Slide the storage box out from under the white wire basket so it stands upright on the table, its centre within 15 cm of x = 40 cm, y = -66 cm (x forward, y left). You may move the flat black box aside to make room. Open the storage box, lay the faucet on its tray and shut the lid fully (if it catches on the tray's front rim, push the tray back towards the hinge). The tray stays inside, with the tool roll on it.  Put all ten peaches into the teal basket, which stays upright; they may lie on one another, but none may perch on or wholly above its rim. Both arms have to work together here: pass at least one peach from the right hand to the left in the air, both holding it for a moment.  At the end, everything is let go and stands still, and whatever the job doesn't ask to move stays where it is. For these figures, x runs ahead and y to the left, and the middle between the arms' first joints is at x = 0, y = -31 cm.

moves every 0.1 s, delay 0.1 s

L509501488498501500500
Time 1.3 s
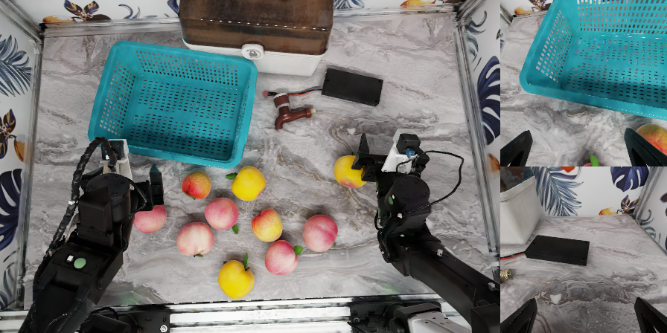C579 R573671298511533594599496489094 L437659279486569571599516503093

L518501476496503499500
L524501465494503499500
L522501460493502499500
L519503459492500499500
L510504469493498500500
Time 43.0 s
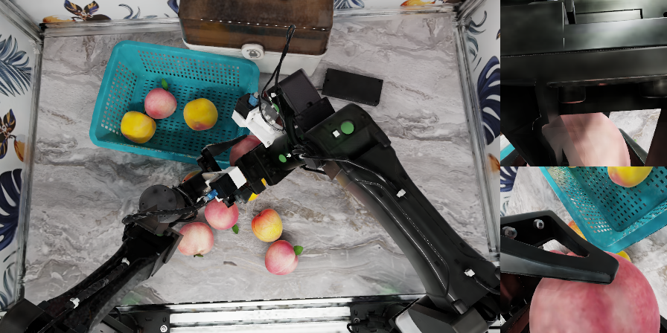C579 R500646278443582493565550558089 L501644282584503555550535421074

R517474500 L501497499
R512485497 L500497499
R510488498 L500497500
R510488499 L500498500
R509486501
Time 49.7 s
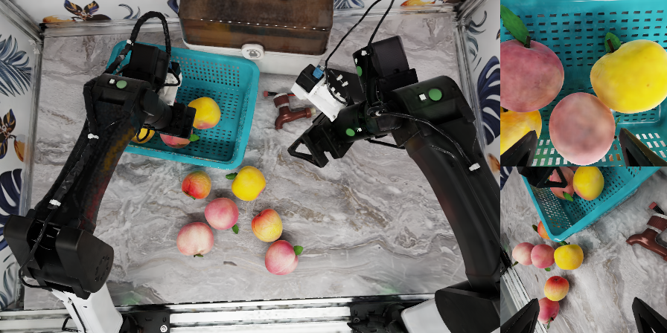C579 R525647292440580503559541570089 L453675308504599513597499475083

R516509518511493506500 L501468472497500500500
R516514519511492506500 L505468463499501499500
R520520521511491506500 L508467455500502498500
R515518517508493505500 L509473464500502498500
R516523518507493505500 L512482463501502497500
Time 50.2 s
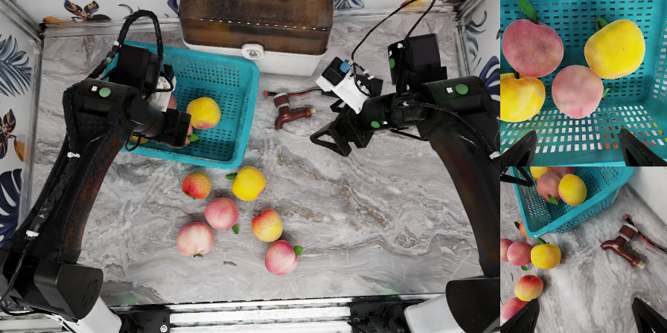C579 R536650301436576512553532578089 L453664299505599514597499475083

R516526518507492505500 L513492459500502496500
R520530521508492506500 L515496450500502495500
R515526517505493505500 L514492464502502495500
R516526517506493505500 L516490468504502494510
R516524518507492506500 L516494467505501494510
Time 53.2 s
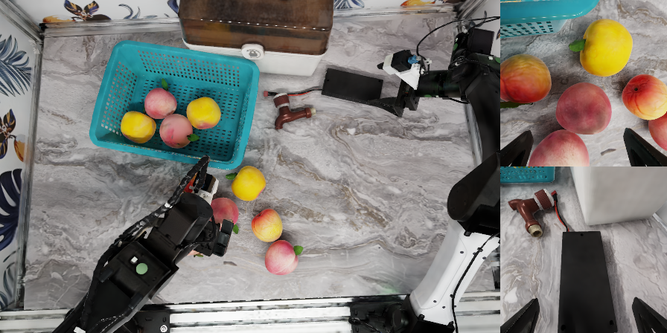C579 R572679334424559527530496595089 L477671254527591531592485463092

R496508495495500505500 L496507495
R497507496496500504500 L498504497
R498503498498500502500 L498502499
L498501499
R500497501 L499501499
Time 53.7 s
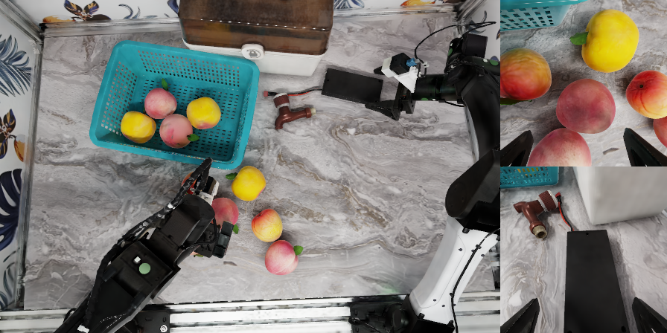C579 R571682332421556524530501595089 L476673253525592530592487463092

R500498501 L499501498
R500498501 L499501499
R500498501 L499501499
R500498501
R500498501
R500498501
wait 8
R496510507 L504511502
R491523513 L509522504
R485531516499501500500 L513533508
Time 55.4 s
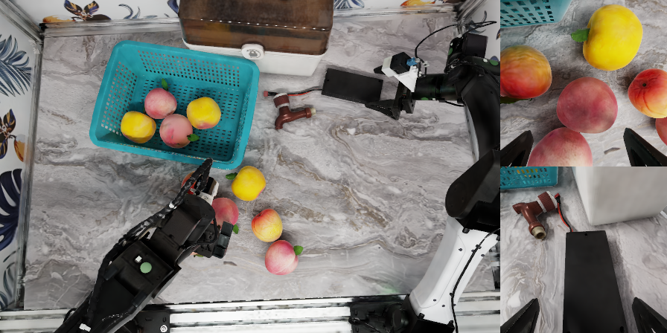C579 R571681333421556525531500595089 L476675252524593529592487464092

R477540516 L517534513502500498500
R472540511497500500500 L518528519505500496500
R473536509 L519525521506500495500
R484528504 L516513518506500495495
R493524502497502499500 L513502514505500495495
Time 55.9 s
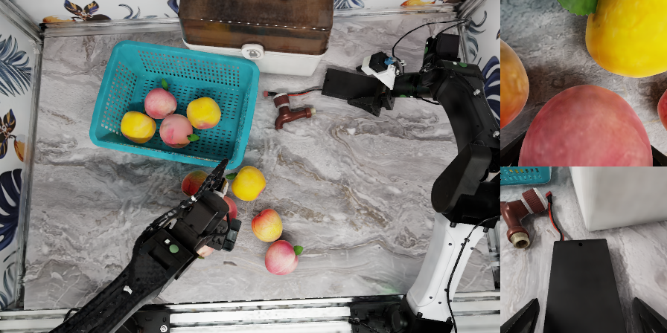C579 R562689338420555525530500595089 L479691254522594525592488464091

R500522500496502499500 L510494511505500496500
R501521498496501499500 L507495507503500497500
R502520497496501499500 L506496506503500497500
R502520497496501499500 L505496505502500497500
R501517497497501499500 L505497504502500498460
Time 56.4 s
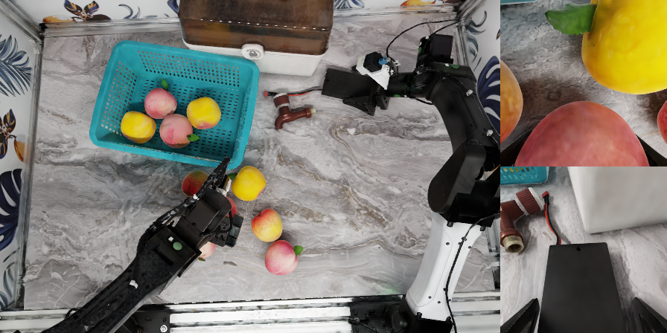C579 R560691339420555526531500595089 L480691256524593528592487463088

R500513497 L503498502501500499460
R500510496 L502499501501500499460
R500507497 L501499501500500499460
R500507496 L501499501500500500460
R500507496 L501499500500500500460
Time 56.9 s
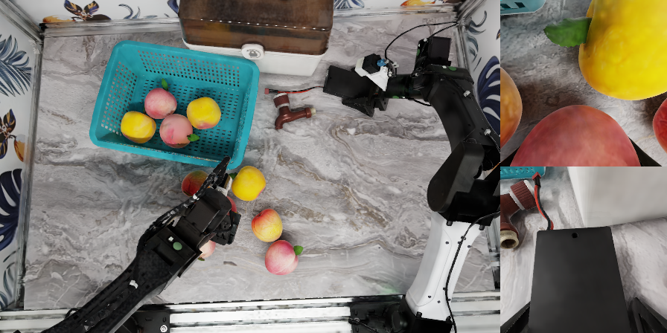C579 R560692339421555526531500595089 L481691257525592530592487463071

R500507497497500499471 L496486495
R501507498498500498471 L492472491
R501507497498500498484 L493472491
R501506498498500499460 L490463494
R501506498498500499460 L487460496
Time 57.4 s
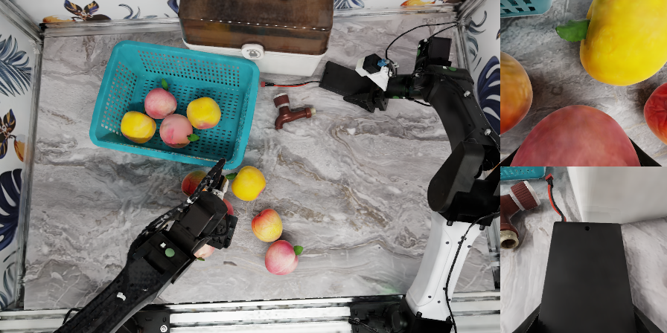C579 R561692339420554526531500595067 L480686255525592530592487463071

R501506498498500499460 L484458496
R502488494 L477452506
R503471489 L470452514
R504457485 L470460517498502502490
R503444482 L476469512498504502490
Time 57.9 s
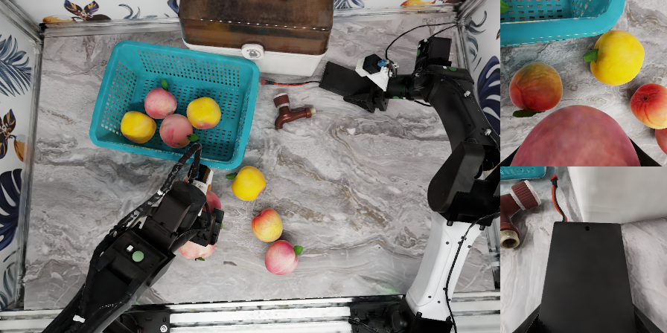C579 R561692338421555525531501595067 L473670260525591532593486466071

R504431484500499500490 L481476507498505502490
R503430492505498501490 L487483502498505501490
R504423488509498502490 L492489500498504501490
R502428495513498502490 L497494497498504500490
R503425487513498502490 L499495497499503500490
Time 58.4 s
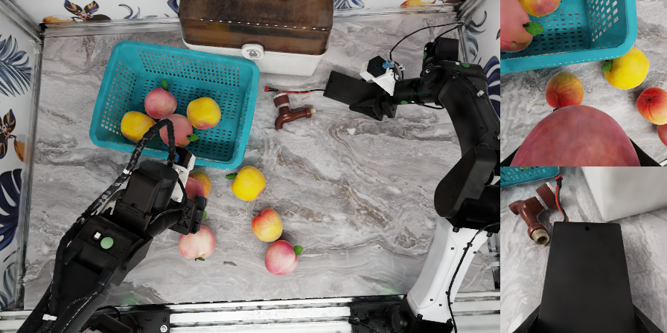C579 R563687330423561518532512594067 L467663263524592531593487465071

R503425482513497502490 L499495498
R502434484512497503490 L499494500
R502441478512497503490 L500494500
R503448471513497503490 L500495501
R503452462512496503490 L500497500
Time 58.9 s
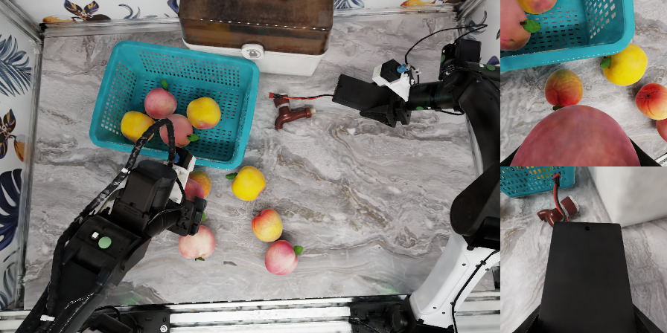C579 R565678321423561517530512595067 L467662263525592530592487464071

R503451475514497503490
R503451478516497503490
R502455473515497503490
R502458465514496503490
R502458476515497503490
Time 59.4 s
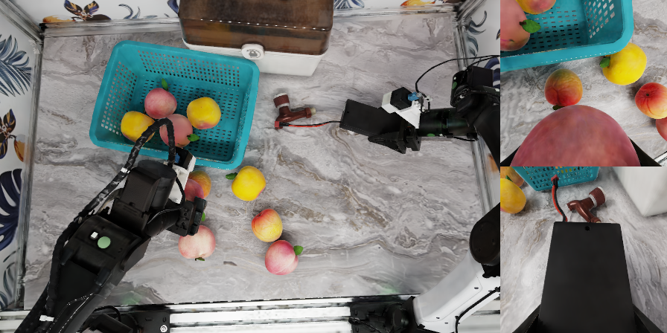C579 R568676305422561515528513595067 L467662263525592529592487463071

R502462476515497503490
R501468473514497503490
R501474465512497503490
R502483470513498503490
R502491475513498503490
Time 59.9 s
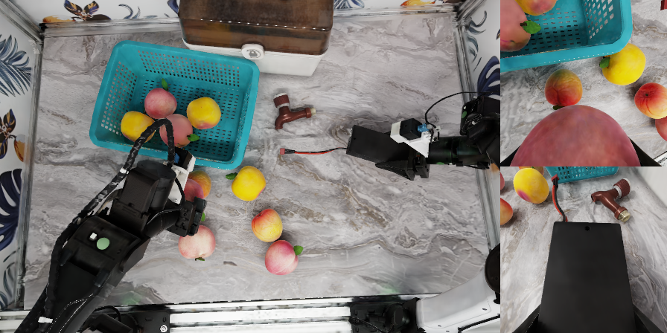C579 R571676290421560514526512596067 L467662263525592530592487463071

R502496483514498502490
R502503491515498501490
R503508497515499501490
R503509502515499500490
R504515503513500501490
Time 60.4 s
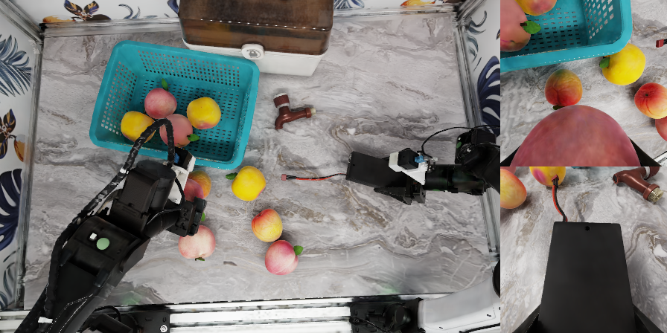C579 R572686279420559513524512596067 L467662263525592530592487463071

R504520502512500501490
R504514504511500501490
R504502508511500500490
R504501508507500498490
R505500508506500497522
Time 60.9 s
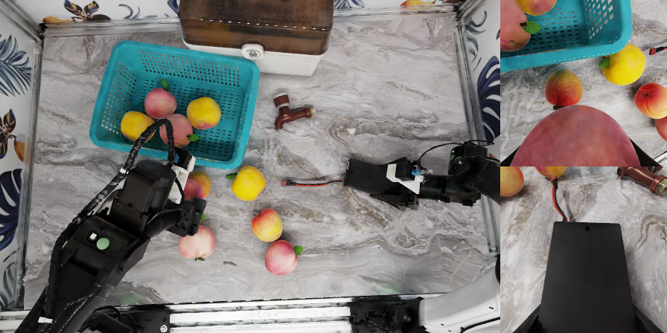C579 R572692277418554517524506597067 L467662263525592530592487463071

R504500507505500497522
R504500506504500497520
R504500505503500496500
R504500505502500496500
R504500504502500497500
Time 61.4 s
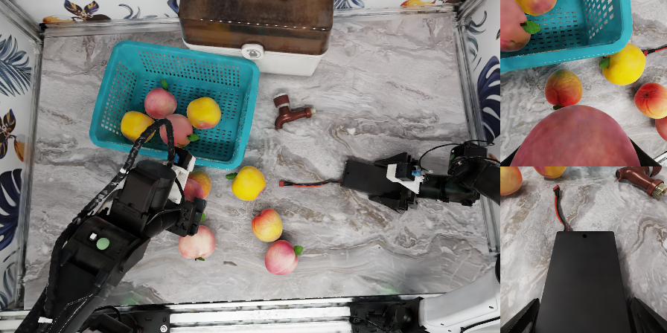C579 R572692278417553519524503597087 L467662263525592530592487463071

R505489504502500497500
R505481504502500497500
R504474504502500497500
R504474504502500497500
R503470504503500498500
R501466507504501500500
R501464508505501500500
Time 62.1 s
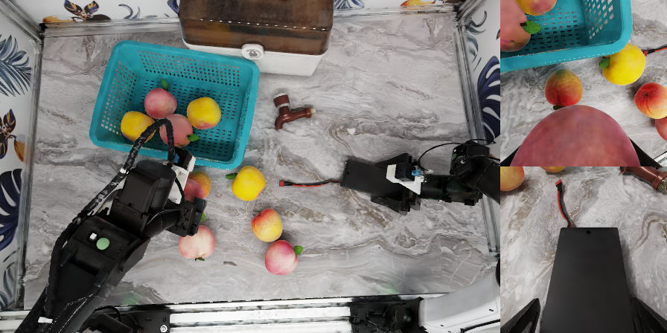C579 R573692276420557516523506597087 L467662263525592530592487463071

R501463509506501501500
R500464509506501501500
R500465508505501502500
R499465508505501502500
R500466508506501502500
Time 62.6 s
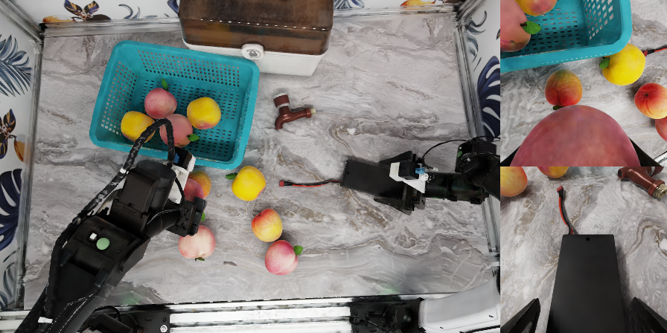C579 R573688277420558516523506597087 L467661263525592530592487463071

R499469508506501502500
R499471508506501502500
R499473508507501501500
R500473508507501501500
R500474508507501501500
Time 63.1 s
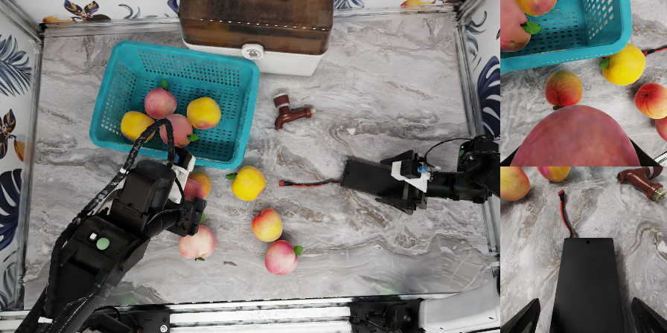C579 R573686277420558515523507597087 L467661263525592530592487463071

R500474508507501502500
R499477508506501502500
R498483506505501502500
R497491503502501503500
R498497501
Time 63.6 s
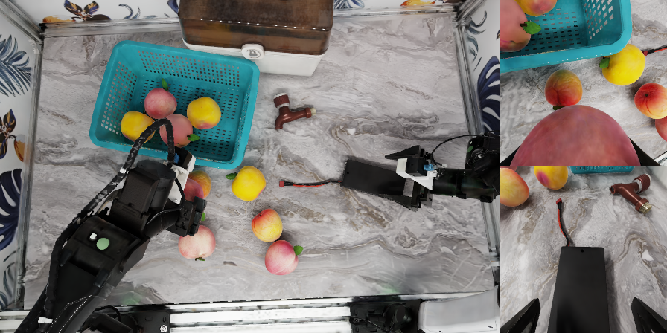C579 R574680279420557519524501597087 L467661263525592530592487463071

hold
hold
hold
R500502500
R501502500
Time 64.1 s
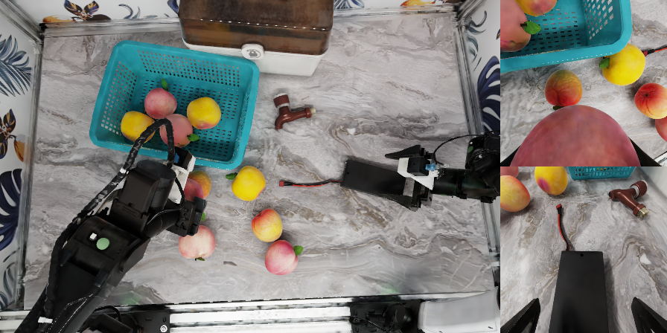C579 R573679279419556519524501597087 L467661263525592530592487463071

R501502500
R500502500
R500502500
R500502500
R501502500
R500502500
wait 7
L499495514501497501490
L498490528503494501490
L499488534504493501490
L497492538504492502490
L496496540504491503490
L496497545504490503490
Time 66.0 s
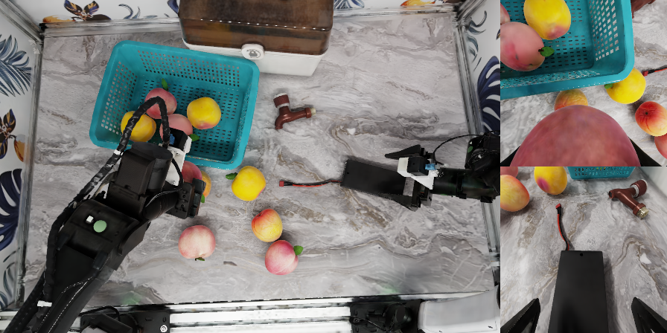C579 R573679279419556520524501597087 L466657273523591535594488468071

L496498549505489503490
L496500550506489503490
L496501549506489503490
L496502550506489503490
L496501551506489503490
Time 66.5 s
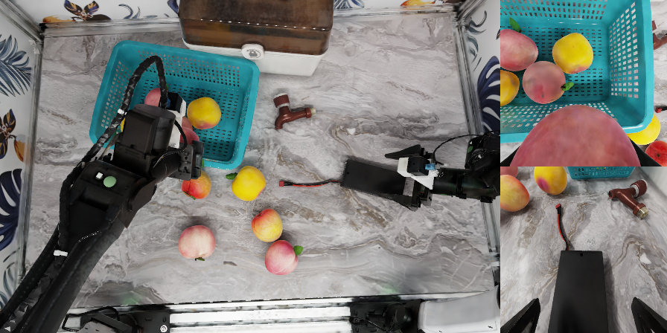C579 R573679279419556520524501597087 L465657290516589543598493479071

L496501551506489503490
L495504550506488503490
L494508549506488503490
L494510548506488503490
L494517547506487503490
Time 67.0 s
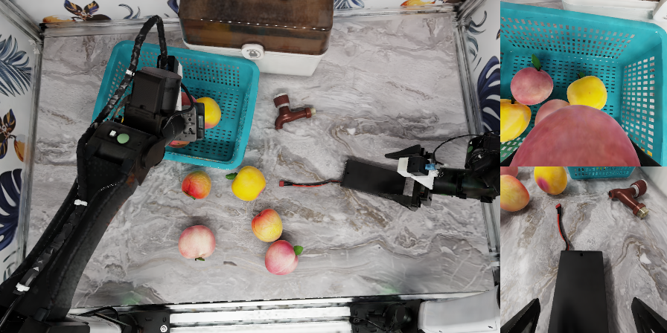C579 R573679279419556520524501597087 L464657309508586551600496491071

L494521546507487503490
L494525544507487504490
L494531539506488503490
L495536535506489503490
L495535529506491502490
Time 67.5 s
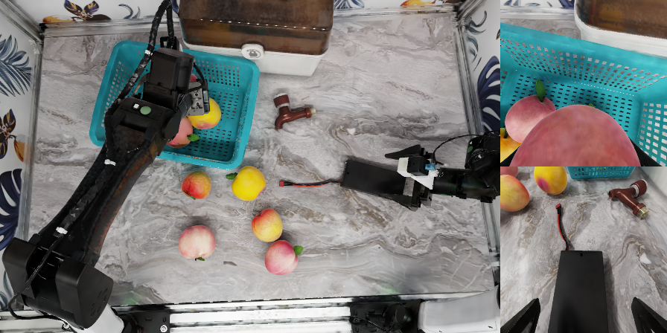C579 R573679279419556520524501597087 L462666324498583556600500504071

L496538526505493502490
L497540525505494501490
L497535520504495501490
L497540518502496501490
L498543516501497501490
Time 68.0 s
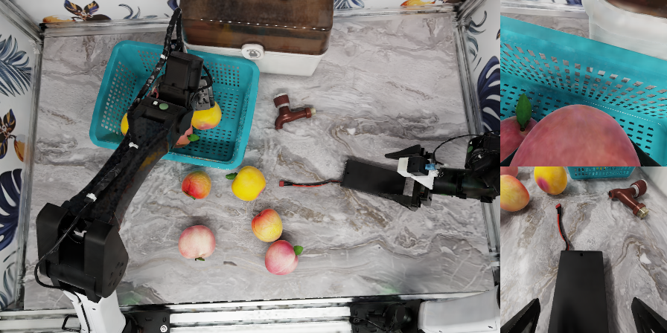C579 R573679279419556520524501597087 L462679332494580559600501509071

L498534513501498501490
L497525508
L495520500498498503514
L495520498497499503509
L495520498497499503508
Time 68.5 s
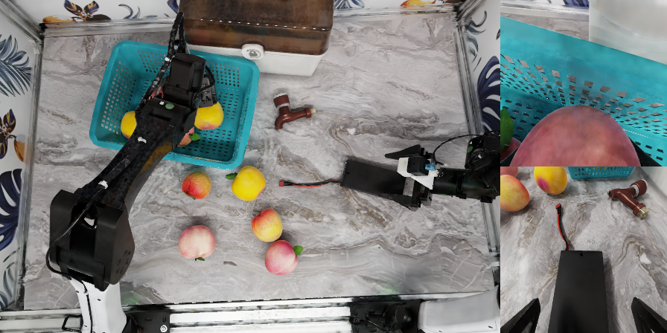C579 R573679279419556520524501597087 L462684336494578562599499511076

L495518497497499503500
L495517495496499503500
L496517493495499503500
R493498505501504500487 L497503485494500503500
R486496511502507501486 L499490476494500502500
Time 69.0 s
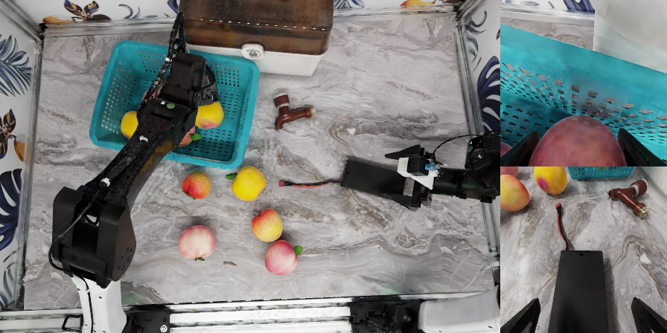C579 R573680279419556520525502597085 L462685338493576564599499512080

R485494512503508501492 L499486474494501502500
R481485522507511501500 L499473469495501502500
R479480529509515502500 L500461468496501502500
R474478533510517503500 L503449468
R481479531509514503500 L505451477
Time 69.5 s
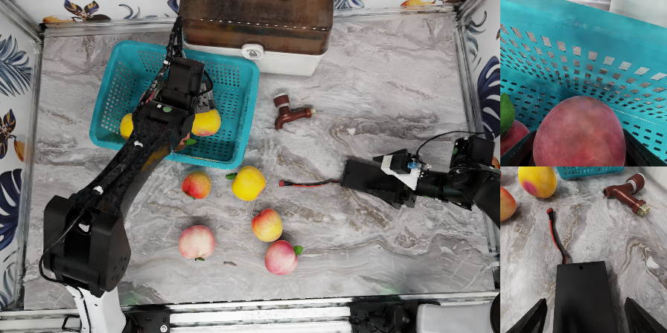C579 R565681280422557527535504593074 L460683330490581558599504513080

R482477535510515503500 L506447475504501498500
R481477536510517503500 L505448470504502497500
R476477536511518503500 L505447463503502497500
R483477533511515502500 L507451474504502496500
R486474537512517501500 L507456471504503496500
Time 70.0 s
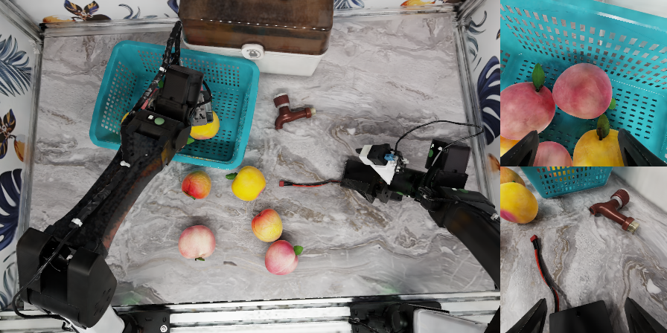C579 R554680285426554539549505587074 L460673319489583555599506511080

R484473538512518501500 L505465464502504497500
R478471538513520501500 L504469454500505497500
R484472533513516501500 L506468466502505496500
R486470535513518502500 L508467467503505495500
R485468536514519502500 L507470463503506495500
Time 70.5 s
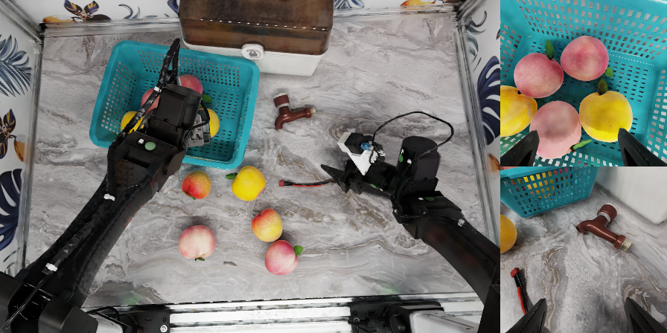C579 R545679292434553552563502578074 L460667307490584553600507507080

R478469537514520502500 L507473454501507496500
R483473530512516502500 L508473464502506495500
R486474532512518503500 L508473466502506495500
R485472536512520503500 L507477462501507495500
R479469540514521503500 L506481452499508495500
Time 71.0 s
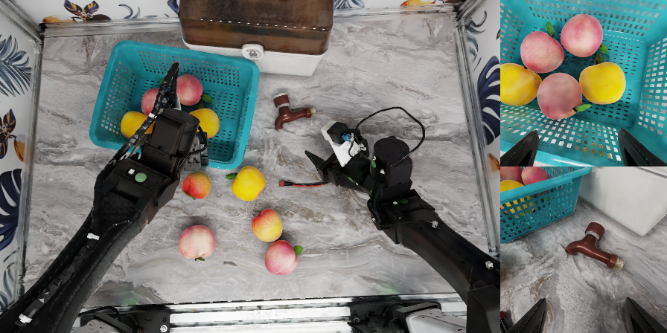C579 R537677298444552565576499565074 L461664293493586551600507502080

R482467535514517504500 L507480463500506495500
R485465536514518504500 L506481463501506495513
R484464537514520505500 L506484461500506495513
R478463540515522505500 L504488451498507495508
R481466531514517505500 L505485463500505495500
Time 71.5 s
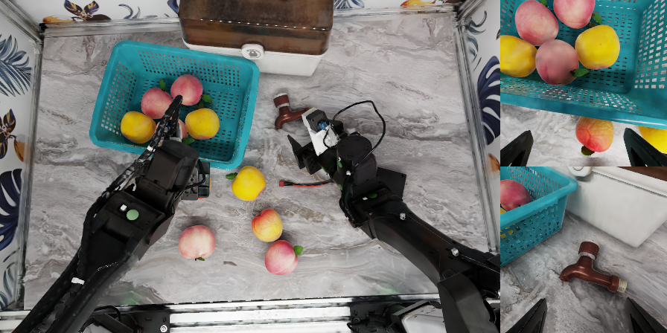C579 R527675306457549576586496551074 L461663278496588548600507494092

R484466531513518505500 L505487463500505495500
R485466532513520505500 L504491459499505495500
R478464537514522506500 L503494450498506495500
R482469526512517505500 L503491462499504495500
R484472524510517505500 L503492463499504494500
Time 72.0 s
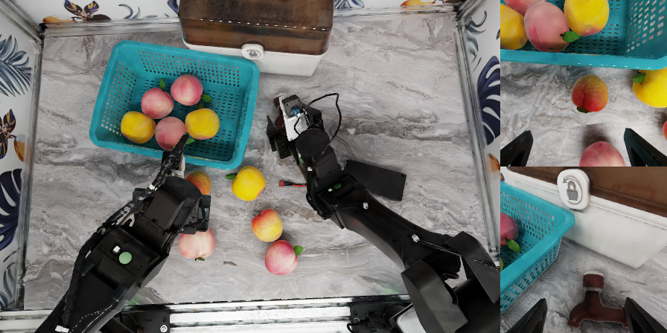C579 R516671314471542586593493535074 L462662263500590544599507487092

R486473526510519505500 L503496461499504495500
R479471531510521505500 L502500451497505495500
R483474522509517505500 L502496462499504495500
R484476520509517505500 L500497463499503495500
R483476520509517505500 L500500462498503496500
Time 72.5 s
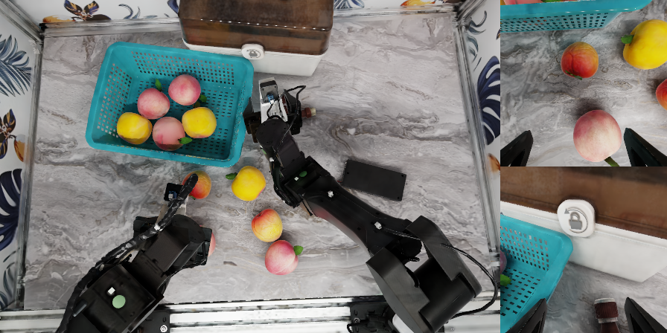C579 R508667322487537592598493517074 L463663249503591541598505480092

R478475522509517505500 L499502459497504496500
R477476518509514505500 L498500465498502496500
R483478512508512505500 L498504476499500496500
R490479510507510505500 L499508485500500496500
R493481509507509505500 L500511491500500497500
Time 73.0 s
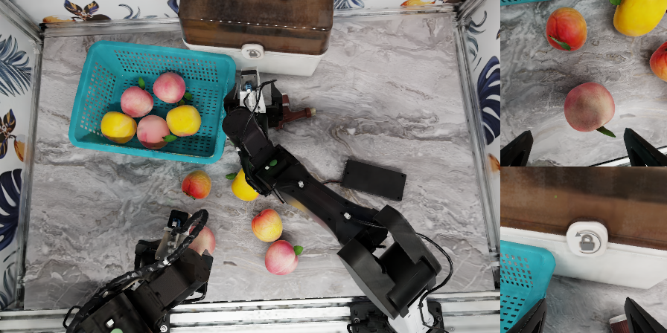C579 R501665328501533594600493502074 L463666237506593537597504475092

R492481508507507505500 L503507495501500495500
R490481507507506505500 L507503498503500494500
R489481506507505505500 L507502498503501494500
R488481505507504505500 L507503498502501494500
R489481505507504506500 L506503498502501494500
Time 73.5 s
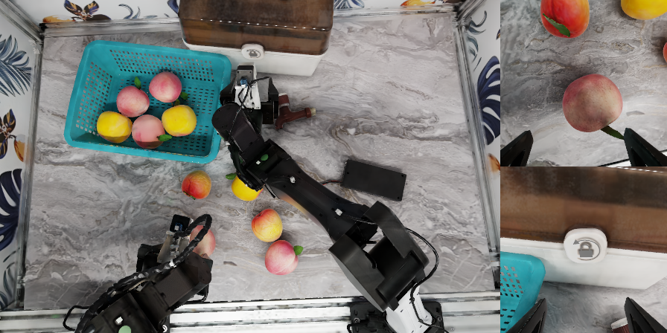C579 R500665330508532594600493494074 L462672235504593535597505475092

R489481505506503506500 L507502498502501494500
R490482505506503505500 L507500498502501494500
R491482504506502505500 L507497499502501494500
R491482503507501505500 L506496499502501494500
R492482502507501505500 L506496498502500495500
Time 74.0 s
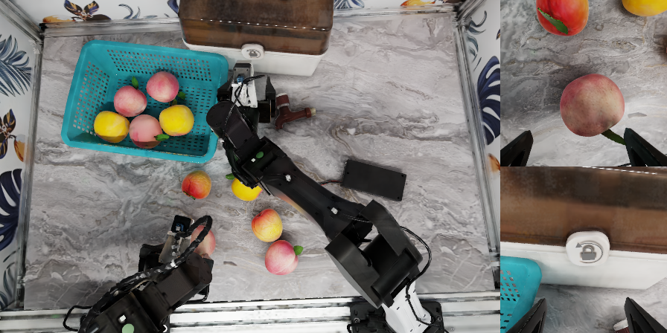C579 R499664330510532594599493492074 L463674235505593536597505474092

R491482502507501505500 L505496498501500495500
R492482502507501505500 L505495498501501495500
R492483503506501505500 L504495498501500496500
R493484503506500505500 L503496498501500496500
R497489503504500504500 L503498499
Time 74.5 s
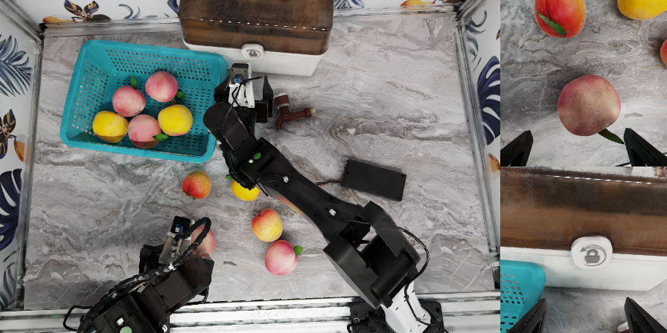C579 R497662330509529595600496492074 L463673235507593537597503474092

R503497502
R506501502
R506502501
R505503500
R503503500
R503503500
R503503500
R503503499
R502503499
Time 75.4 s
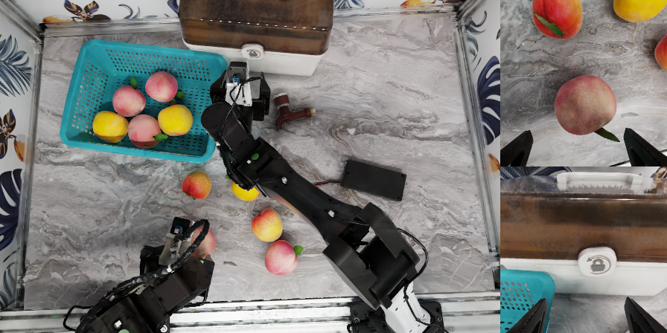C579 R495659331508526596600499492074 L464673235509592537597501474092

R501503499
hold
hold
R508500509499502499500 L501511504
R516498519498505499500 L503523509
R517499528499505499492 L504535513
